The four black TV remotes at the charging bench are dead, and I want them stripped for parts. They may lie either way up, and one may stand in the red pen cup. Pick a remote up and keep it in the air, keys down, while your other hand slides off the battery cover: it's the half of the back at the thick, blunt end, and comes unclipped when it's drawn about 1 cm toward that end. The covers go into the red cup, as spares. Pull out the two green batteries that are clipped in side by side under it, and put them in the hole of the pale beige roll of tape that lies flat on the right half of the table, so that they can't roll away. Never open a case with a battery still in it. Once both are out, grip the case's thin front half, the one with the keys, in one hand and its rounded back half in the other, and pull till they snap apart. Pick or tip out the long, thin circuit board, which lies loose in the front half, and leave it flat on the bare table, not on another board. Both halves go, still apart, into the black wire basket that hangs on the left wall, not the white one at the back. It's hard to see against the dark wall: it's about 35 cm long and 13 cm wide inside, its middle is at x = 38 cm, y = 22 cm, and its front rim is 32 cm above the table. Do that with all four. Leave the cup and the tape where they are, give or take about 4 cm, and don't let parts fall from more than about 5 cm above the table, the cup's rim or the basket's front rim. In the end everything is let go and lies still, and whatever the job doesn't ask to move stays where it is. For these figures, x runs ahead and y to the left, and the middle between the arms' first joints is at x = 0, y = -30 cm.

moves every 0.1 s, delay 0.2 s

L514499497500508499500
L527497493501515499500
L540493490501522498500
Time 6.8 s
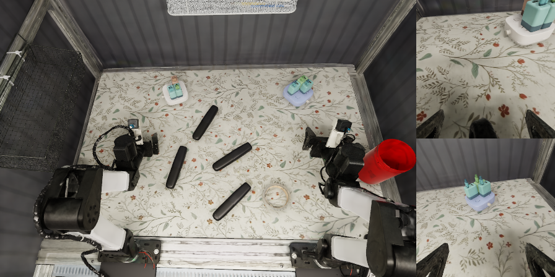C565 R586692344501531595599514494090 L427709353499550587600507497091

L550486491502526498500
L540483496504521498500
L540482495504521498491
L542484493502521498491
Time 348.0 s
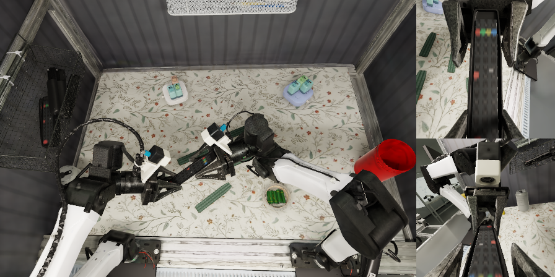C565 R482658299407502464467536587055 L472664292588546512531464412035

R528520505
R524519503497503497500 L497499500500497502490
R517514499497505495500 L494498500500494503490
R513510497495509492500 L485494503501488507490
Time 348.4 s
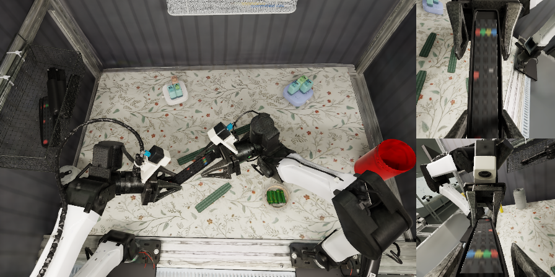C565 R487660301406503466469536588055 L472664292588546512531465412035

R513512500493514488500 L478490505501483510490
R515518503490518484500 L467485510500479513490
R516524506487520482500 L461480513501477513490
R513526506488515485500 L468486510499483511490
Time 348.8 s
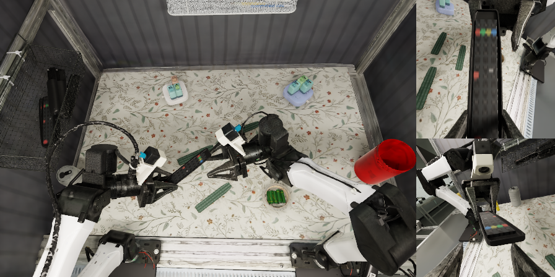C565 R491658300404506474478537590055 L468662293584550522541469414035

R513528507488514485500 L468489508498485510490
R515528508488515485500 L466490507497486511490
R516525507489515486500 L465487509498486511490
R519522506490515487500 L463484509499488511490
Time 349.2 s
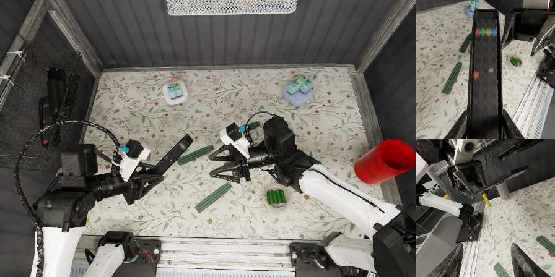C565 R494659301402516488496545589055 L459655297573556539560476424035

R519522507490515487500 L462485509498488511490
R520524508489515487500 L461485509498488511490
R521525508489515487500 L461485509498489510490
R522524507489515487500 L461484508498490510490
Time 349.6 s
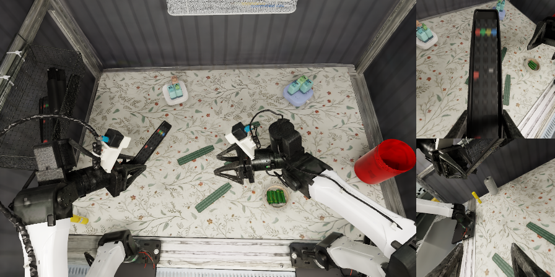C565 R498660302403525500513549586055 L447649302560562551574482435035

R522523507489515487500 L461484508498490510490
R522522507488515487500 L462484508497490510490
R523520508488516487500 L461484507497490510490
R523517509489516488500 L461484508497489509490
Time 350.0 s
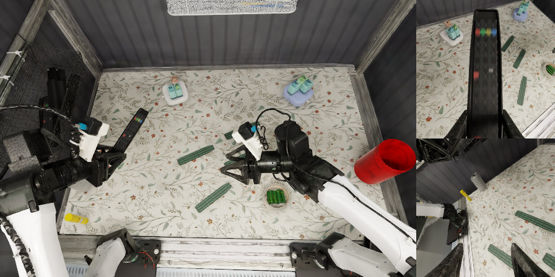C565 R504662304407535511529551581055 L435643307548566558583488446035

R523513510490516488500 L460484508497489509490
R523509511492516489500 L460486508496488509490
R523508511492515489500 L459485508497488509490
R525509511492516489500 L458484507497487510490
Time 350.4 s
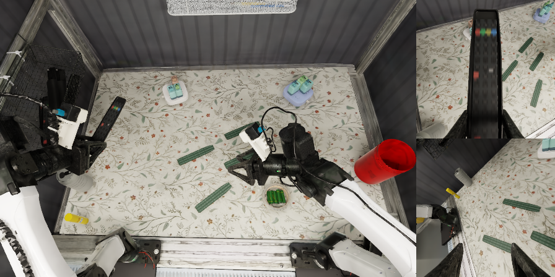C565 R510666305414547520546553572055 L423638313535570562590493457035

R526509511491516489500 L457485508496487510490
R525510510492516490500 L457487508496486509490
R527509510492516490500 L456488508495485509490
R528509510491517489500 L454489507495483509490
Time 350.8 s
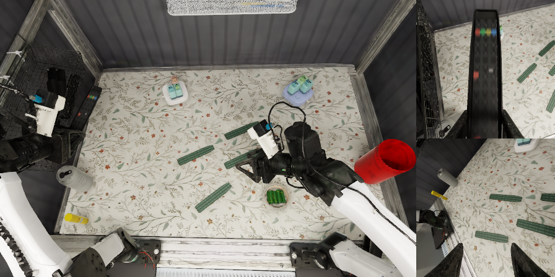C565 R518667307424558530562550560055 L409631318519573566595503469035

R526508510492516490500 L458490506495483508490
R528508510492517489500 L456492505495481508490
R532510510491518488500 L453493504495479509490
R526508509492515490500 L461495502496482507490
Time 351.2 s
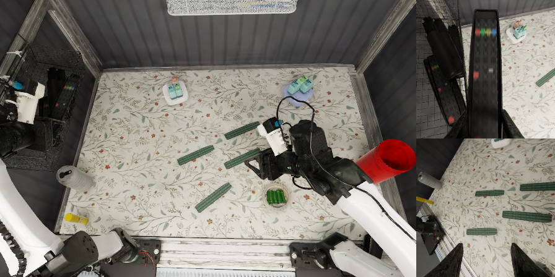C565 R525668309435567536575546548055 L397628322504575566598510483035

R528508510492517490500 L464497501496483507490
R531511510491518488500 L465497501497483508490
R537512512490521486500 L468496501498483509490
R539513513489522485500 L470496502498484509490
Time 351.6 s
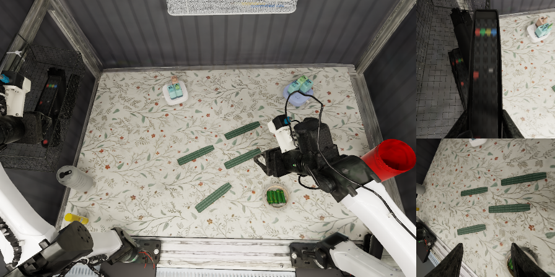C565 R532668311446574541584541536055 L389628323492578562599514495035

R540515511489523484500 L476496502499488507490
R540516510489523484500 L480496502500490506490
R540515509489524484500 L485502503501493505490
R540514510489524484500 L488508503501495505490
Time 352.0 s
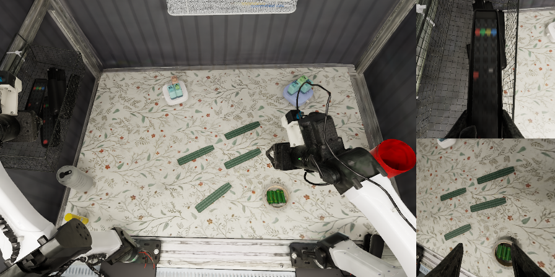C565 R542669314465583544594531517055 L383628323481579558598519507035

R539513509489523484500 L491514503501496504490
R536513508490521485500 L493510503502497505490
R531513505491518488500 L494502503504498506490
R527512503492516489500 L494496503505498506490
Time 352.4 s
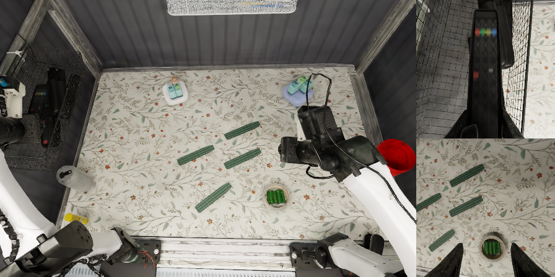C565 R552670317485590542598518496055 L381634323479581554598519509035

R523511503493515491500 L494494503504498505490
R519509503494513492500 L494494503504498505490
R518509503494512492500 L494495503503498504490
R517509503495511493500 L495496502502498504490
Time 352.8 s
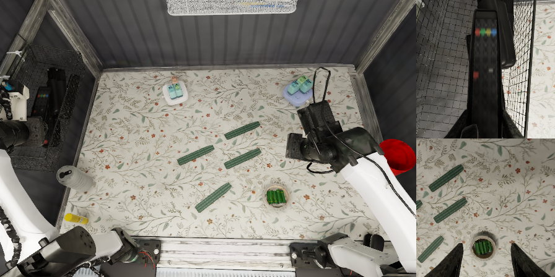C565 R558671318498593538598509483055 L381636323478580556597520510035

R516509503495510493500 L495494501502498504490
R513509502496508495500 L496496501502498504490
R510509501496507496500 L496498501502498504490
R508508501496506497500 L496498500502498504490
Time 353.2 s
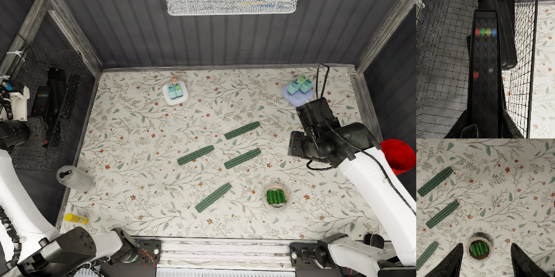C565 R561671318505593536597503477055 L381637324477580556597521510035

R507508501496505497500 L496495501502498504490
R506508501497504498500 L496493501503498504490
R506508501497504498500 L496492501503498504490
R505508501497503498500 L496492501502499504490
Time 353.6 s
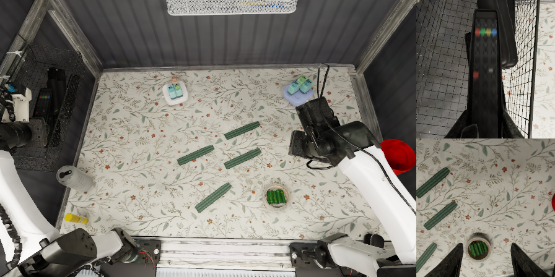C565 R562672318507593535597502475055 L381638324478580556597520510035

R503506500498502498500 L496492501502499503490
R502504499 L497493501502499503490
L497494501502499503490
L498494501
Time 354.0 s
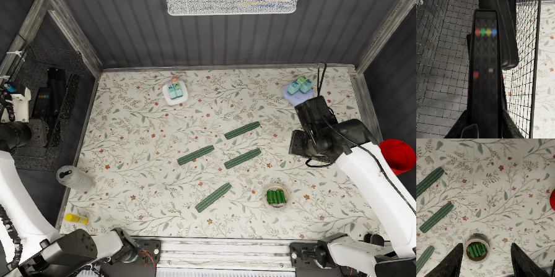C565 R563673319510594533596500472055 L380638324476579556597522511035

L499496500
hold
hold
hold
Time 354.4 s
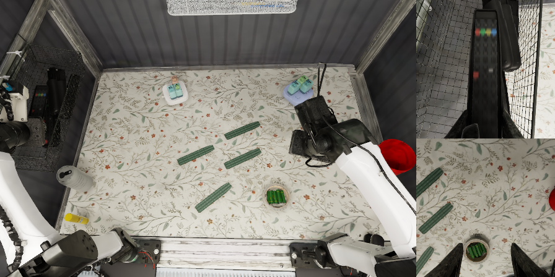C565 R563673319510594533596500471055 L380637324474578557596524512035

hold
hold
hold
L500500500500500500520
L500500500500500500520
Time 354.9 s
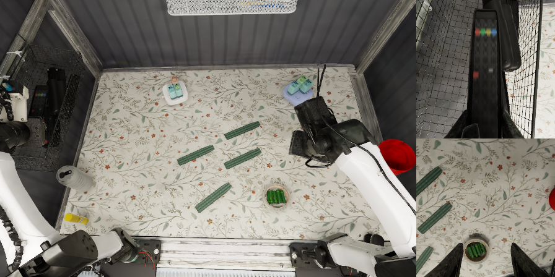C565 R563674319510594532596499471055 L380637324474578557596524512035

L500500500500500500519
hold
hold
hold
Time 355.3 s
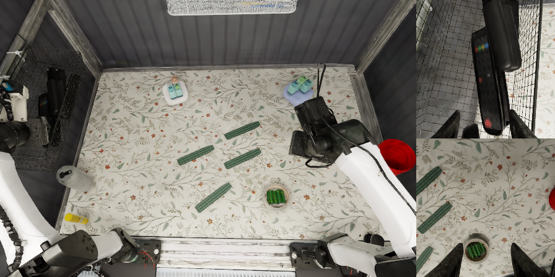C565 R563674318510594532596499471055 L380637324474578557596524512054

hold
L501496500
L502492500
L512487500
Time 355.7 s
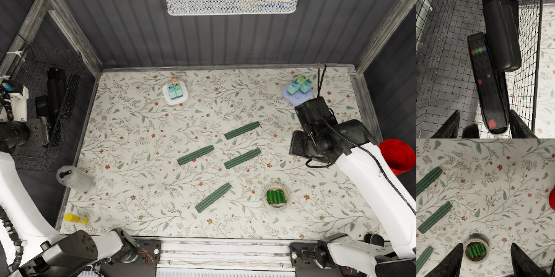C565 R563674318510594532596499471055 L380636324474577558596524512054

L522488499498500498500
L530494496495500496500
L530498492494499495500
L533503486493497495500
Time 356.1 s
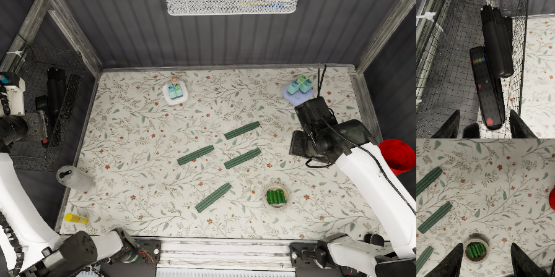C565 R563674318510594532596499471055 L384629325473574562596526511054

L536506482493497495500
L537506479494496496500
L525505480495496497500
L519506482495495498500
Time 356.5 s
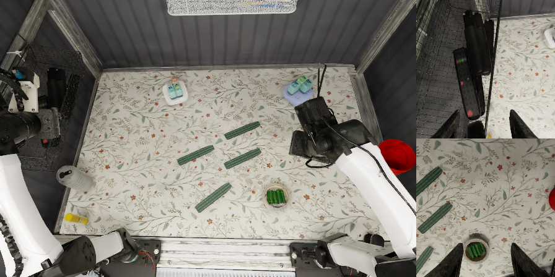C565 R563674318510594532596499471055 L395626324476575561597524509054

L514510485494495498500
L514511487494496499500
L513510488495497499500
L510510487495497499500
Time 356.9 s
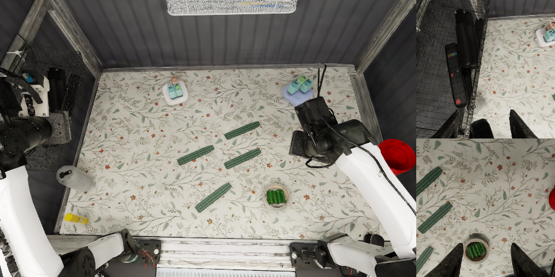C565 R563674318510594532596499471055 L403624320476575561597523510054

L507512489494497499500
L507514490493497499500
L506514491493497499500
L506514491493498499500
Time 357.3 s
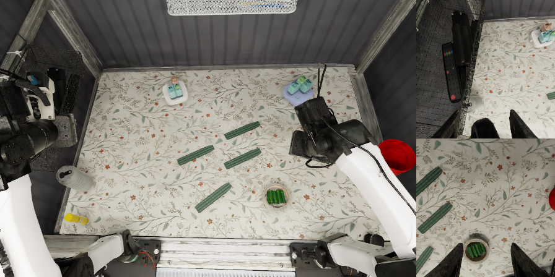C565 R563674318510594532596499471055 L407623318476574562597523511054

L505513491494498500500
L502512492494498500500
L500513493494498500500
L498513494493498500500
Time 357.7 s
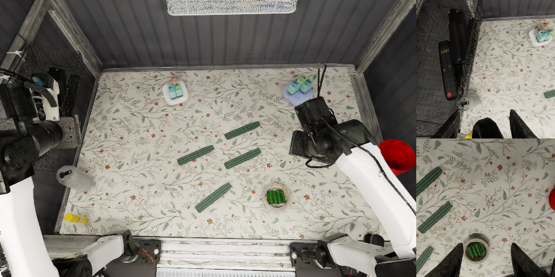C565 R563674318510594532596499471055 L410623317476575562597522511054

L498513495493498500500
L499513495493499500500
L499513495494499500500
L499512497494499500500
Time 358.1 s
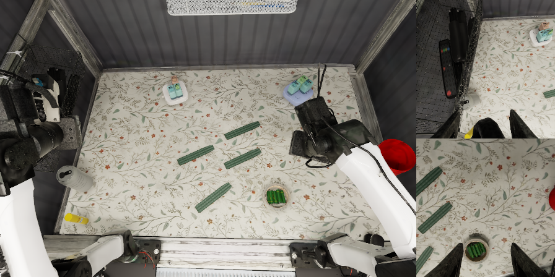C565 R563674318510594532596499471055 L410623317475575562597522512054

L499509498496499500500
L499504499
L500503500
hold
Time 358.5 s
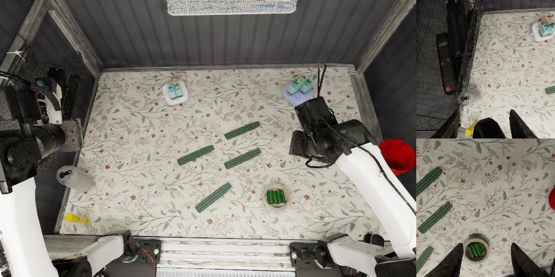C565 R563674318510594532596499471055 L410626316475577558597523512054

hold
hold
hold
hold
